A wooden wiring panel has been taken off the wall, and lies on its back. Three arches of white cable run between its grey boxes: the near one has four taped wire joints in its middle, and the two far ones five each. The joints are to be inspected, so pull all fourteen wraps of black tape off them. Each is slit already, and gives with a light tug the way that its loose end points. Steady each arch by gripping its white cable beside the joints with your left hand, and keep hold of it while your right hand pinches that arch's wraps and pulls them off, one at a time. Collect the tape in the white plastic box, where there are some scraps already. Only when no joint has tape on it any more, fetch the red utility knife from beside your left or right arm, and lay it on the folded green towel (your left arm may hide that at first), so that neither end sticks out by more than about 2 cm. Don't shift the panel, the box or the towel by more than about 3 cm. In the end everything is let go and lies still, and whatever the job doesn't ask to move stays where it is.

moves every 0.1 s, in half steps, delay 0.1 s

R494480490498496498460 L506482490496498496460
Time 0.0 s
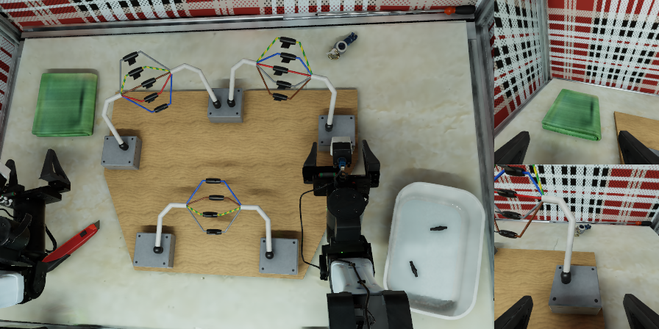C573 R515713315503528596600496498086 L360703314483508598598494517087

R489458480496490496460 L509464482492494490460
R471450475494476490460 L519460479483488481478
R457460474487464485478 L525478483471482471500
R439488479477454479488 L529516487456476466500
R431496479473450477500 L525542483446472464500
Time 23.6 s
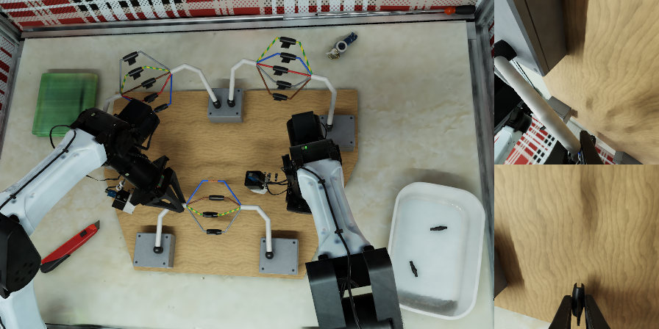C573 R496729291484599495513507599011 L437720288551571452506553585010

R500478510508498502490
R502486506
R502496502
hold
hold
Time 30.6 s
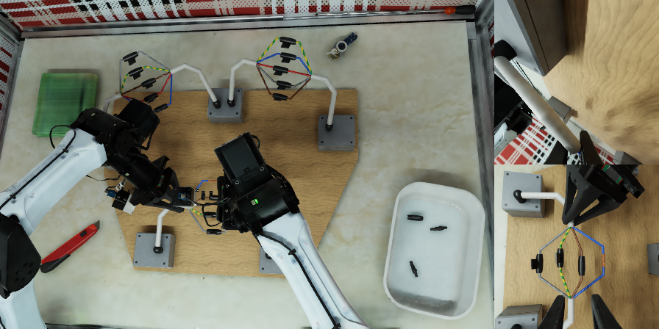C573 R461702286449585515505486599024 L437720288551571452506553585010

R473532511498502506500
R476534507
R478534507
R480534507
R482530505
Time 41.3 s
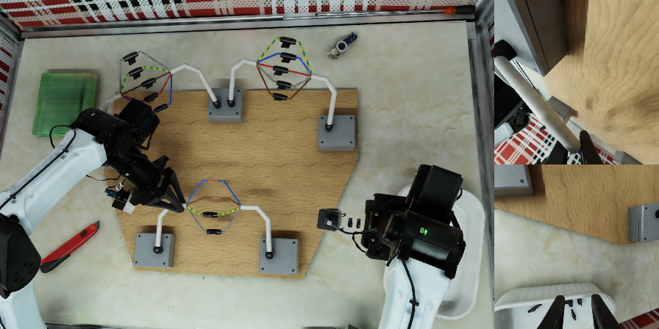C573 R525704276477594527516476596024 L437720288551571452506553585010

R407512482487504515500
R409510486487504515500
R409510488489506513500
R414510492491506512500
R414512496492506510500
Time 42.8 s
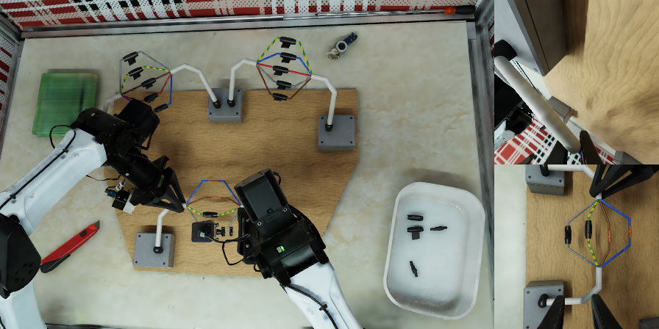C573 R469702273454587518504482598024 L437720288551571452506553585010

R433516531504506506500
R443514529504506506500
R459508526506508504500
R471514525506508502500
R479520525504508500500
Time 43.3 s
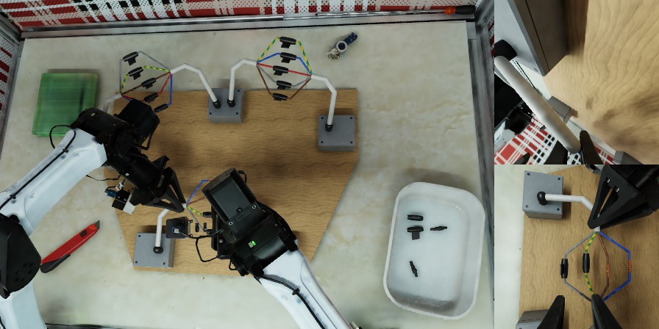C573 R458703275450584518503481598024 L437720288551571452506553585010

R481528523502506498500
R485532519502506498500
R487532517502506498500
R491534514502506496500
R495542512498506494500
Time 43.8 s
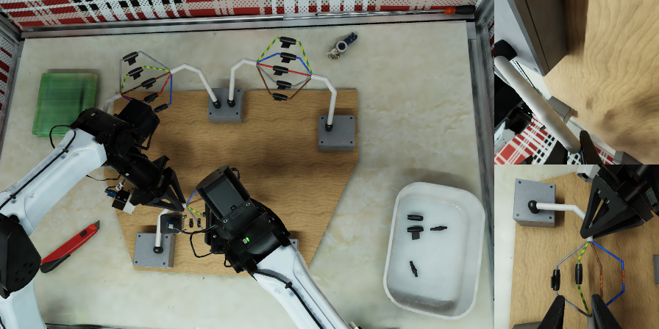C573 R455704278448583521504478598024 L437720288551571452506553585010

R498542506498506494500
R500538504498506494500
R500534504498506494500
R500530504498506494500
R502530502498506492500
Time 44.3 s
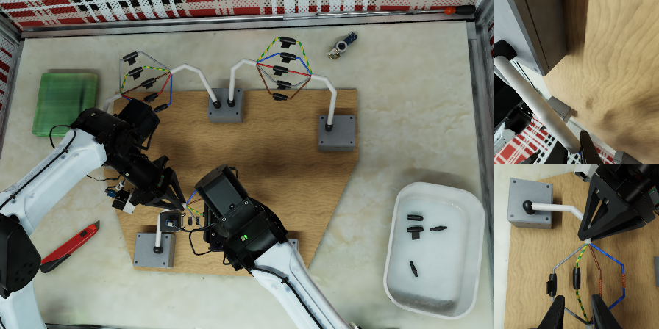C573 R454706279447582521505478597024 L437720288551571452506553585010

R502530502498506492500
R502530502498506492500
R504530502498506494500
R504526500498504494500
R504516500
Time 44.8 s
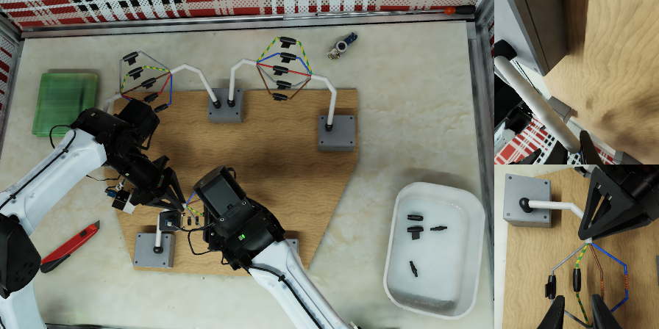C573 R454709279449584521505479598024 L437720288551571452506553585010

R500504502
hold
hold
hold
hold
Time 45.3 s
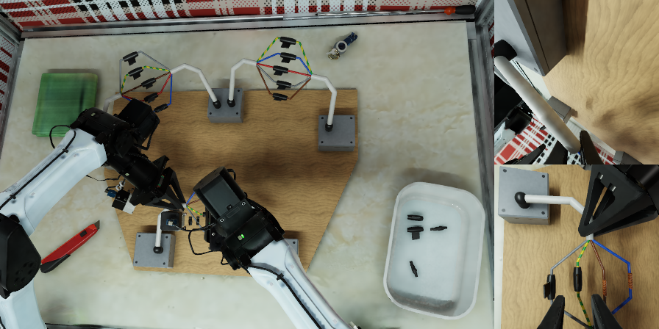C573 R454710280451584522506478597024 L437720288551571452506553585010

R494512500
R488524503
R486534505
R486536509
R486528511
R487520513
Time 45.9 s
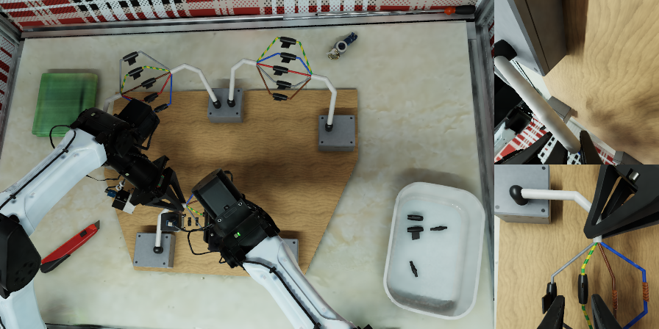C573 R452716280451585520506480598024 L437720288551571452506553585010

R487518515
R489520515
R492516510
R496508506
R498500504500500502475
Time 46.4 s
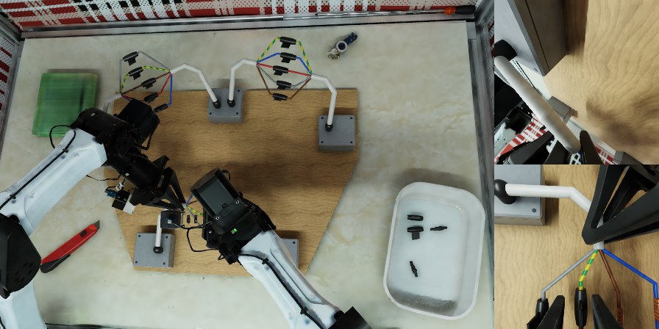C573 R450720282451585521506479598024 L437720288551571452506553585010

R498498504500500502475
R498500500498500500491
R500500498498500500491
R500500498498500500491
R500496496499496518491
R500492496502492534491
R498488492502488548491
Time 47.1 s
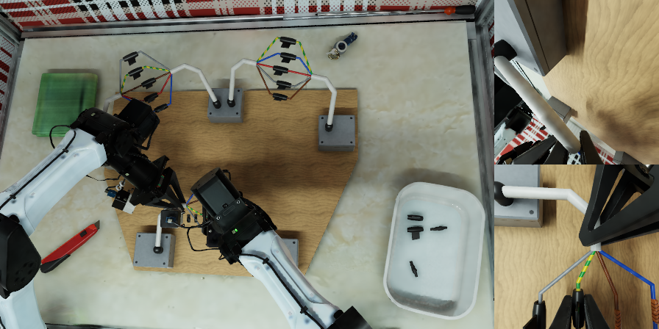C573 R450720282448583522507479597010 L437720288551571452506553585010

R498484492504484552491
R500478490504484550491
R501474488504484550491
R511464483503490528491
R523456481498496510491
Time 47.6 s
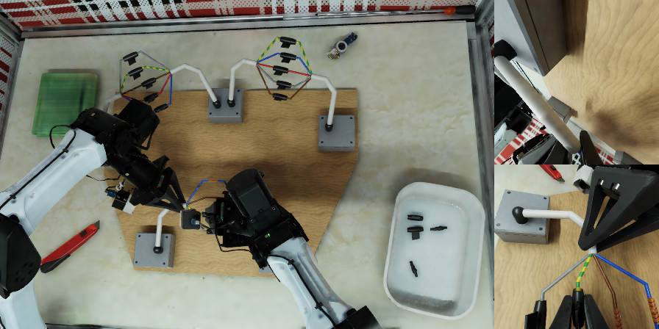C573 R450719282425563519506478597010 L437720288551571452506553585010

R523458481
R517464483
R504480490
R500486496
R498482500
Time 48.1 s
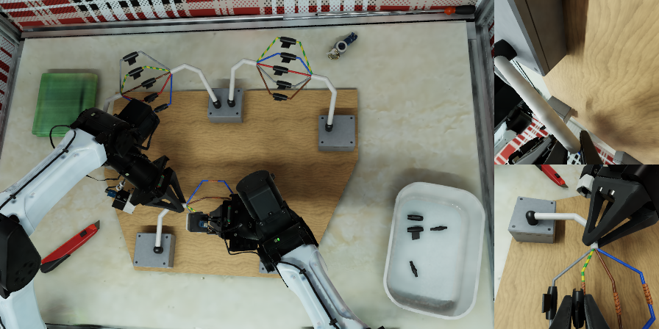C573 R453716279424562518507481598010 L437720288551571452506553585010

R498480504506496504491
R498480504506496504491
R498482506506498504491
R498486504
R498492502
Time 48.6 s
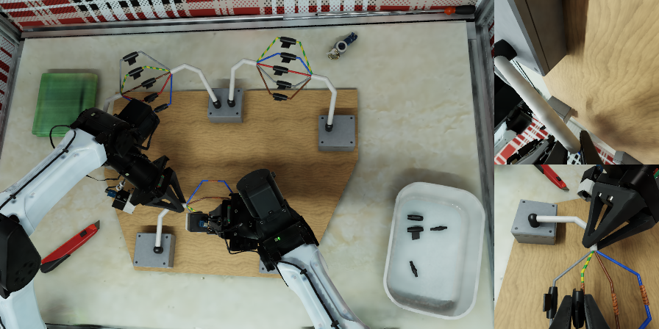C573 R453714279423561517506481598010 L437720288551571452506553585010

hold
hold
hold
R518486495500502498491
R535472488500504496491
R561468483498508490491
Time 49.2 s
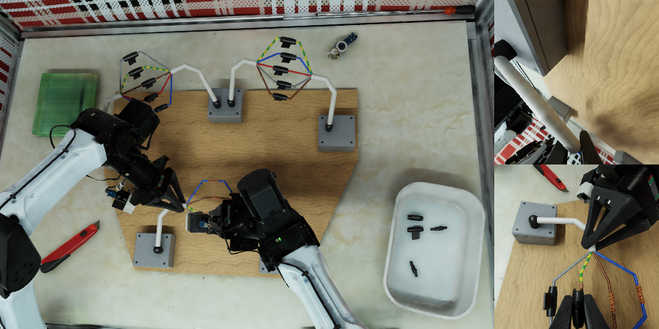C573 R454712279423561518507479598010 L437720288551571452506553585010

R577476476493510486491
R585494472489512480491
R590510466485512479491
R592516466483510477491
R593518468483510477491
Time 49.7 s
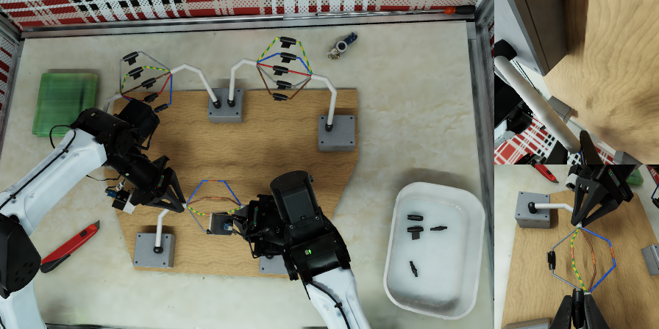C573 R469705278429565526515478596010 L437720288551571452506553585010

R592520466485510477491
R590520464485510479491
R590520464485508479491
R590520466485508479491
R590520466485508479491
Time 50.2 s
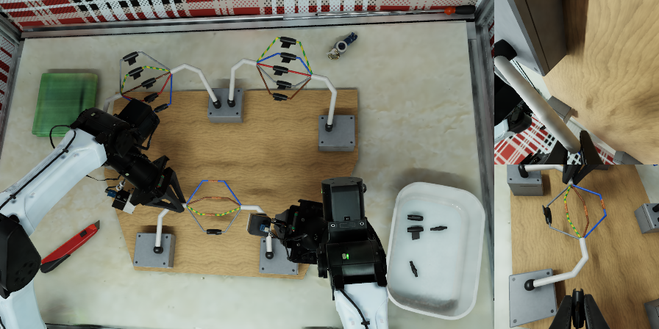C573 R488704275439573530523480595010 L437720288551571452506553585010

R588520462485506479491
R588520462485506479491
R586518462485504479491
R586520462483504479491
R584524462481504481491
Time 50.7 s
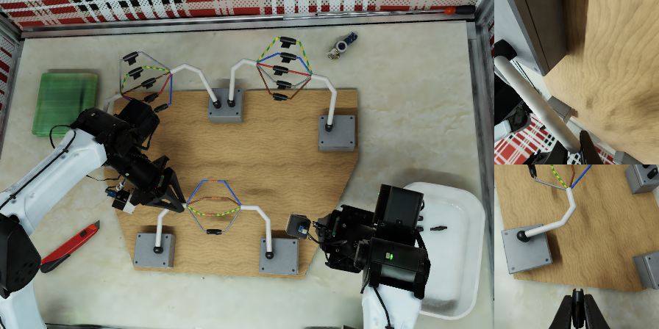C573 R507705273451580534531479593010 L437720288551571452506553585010

R584526462481506481491
R582526460481504483491
R582528462481504483491
R582530464481504485491
R578532464481506485491
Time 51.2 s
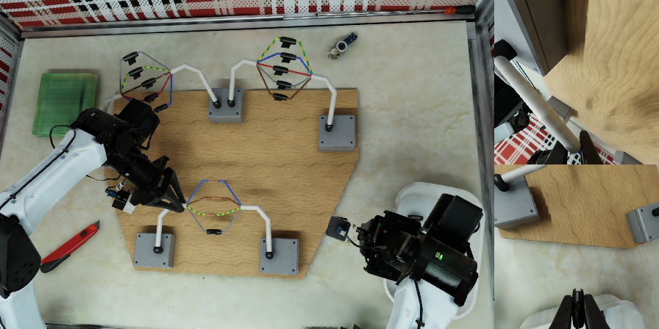C573 R525706270464586535537479590010 L437720288551571452506553585010

R576540466481506485491
R573548469481506485491
R573556473483506487491
R563570479485508487491
R551586482486508491491
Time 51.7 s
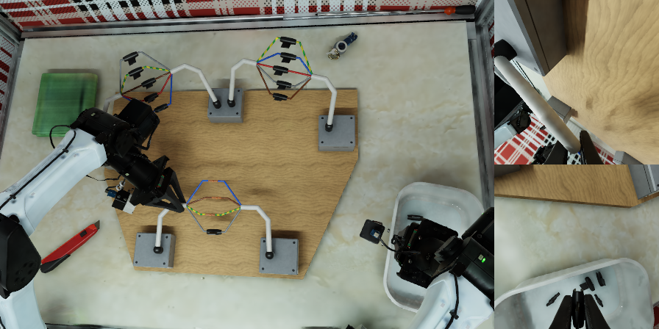C573 R542712267475591533543479588010 L437720288551571452506553585010

R537596482484506493491
R527590483486506497491
R519580487488504497491
R511568487490504498491
R505564486488504501491
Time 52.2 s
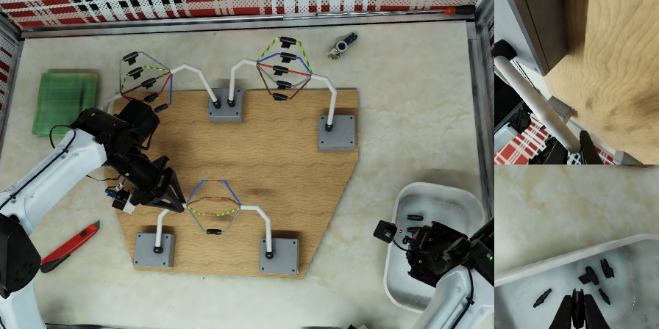C573 R549725267481593532545479587010 L437720288551571452506553585010

R501556482488504503491
R497550480488504503491
R493540478488504505516
R489536476488504505516
R487532477486504507513
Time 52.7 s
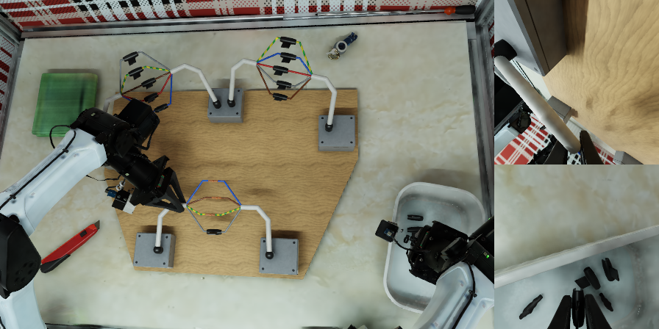C573 R551730268484593533545477586018 L437720288551571452506553585010

R485530475486502509500
R479492469484500505500
R472452463484496503500
R464426462484492501500
R460418462486488499500
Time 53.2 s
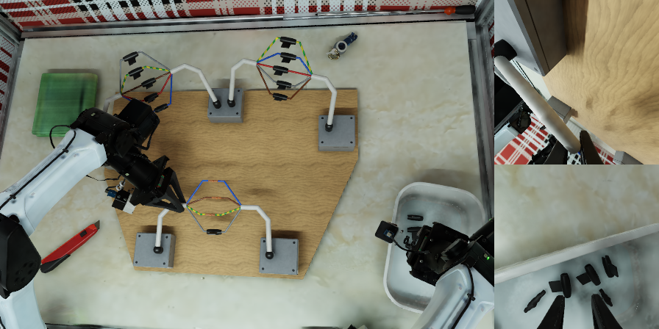C573 R551726267486593533544476586024 L437720288551571452506553585010

R436438459482484507500
R418456456480484511500
R404470460481484515500
R398478465485486515500
R401484471487488515500
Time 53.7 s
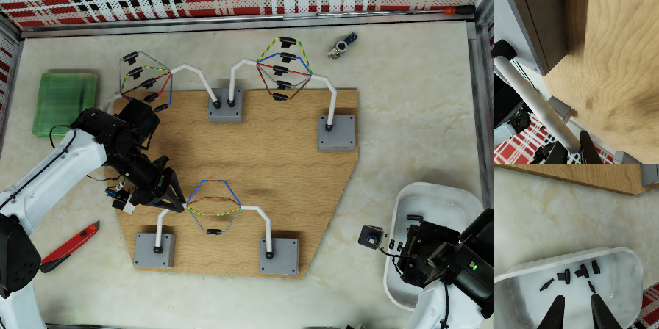C573 R542711266485593532533474591024 L437720288551571452506553585010

R401490475487494515500
R399498477487496517500
R399504477487498517500
R401510477487500517500
R403514477485502517500
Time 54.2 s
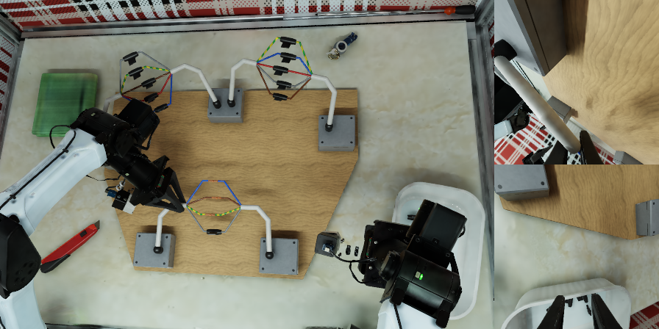C573 R523705266479592533521472593024 L437720288551571452506553585010

R409516480485504517500
R411516482487504515500
R415518488488506511500
R420516492490506508500
R424516498490508506500
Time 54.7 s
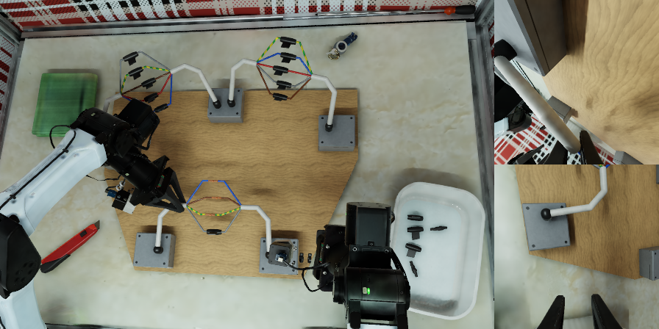C573 R503703264468590530514473595024 L437720288551571452506553585010

R426518503492510504500
R428518505494510502500
R428520509496510502500
R429520513496510502500
R429520515498508502500
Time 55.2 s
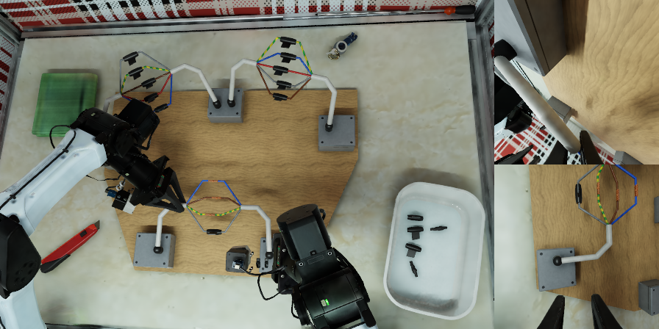C573 R485701264461587529508472596024 L437720288551571452506553585010

R427520517500508502500
R423516522502506504500
R421510524506504506500
R447508525506508504500
R451508528506508504500
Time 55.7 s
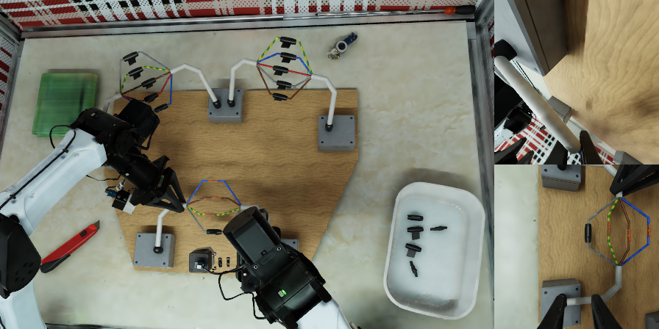C573 R469705264458587525504475597024 L437720288551571452506553585010

R455508530508506504500
R451512526506504504500
R465510522506504502500
R475512523506506502500
R481516523504506500500
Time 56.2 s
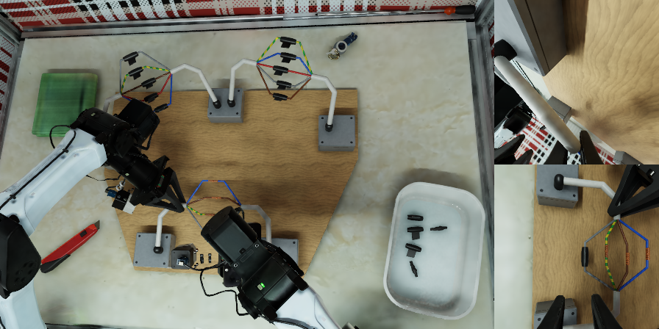C573 R461706266455585526503473596024 L437720288551571452506553585010

R481522521504506500500
R485524517502506498500
R487524515502506498500
R491530512500506498500
R493532512500506496500
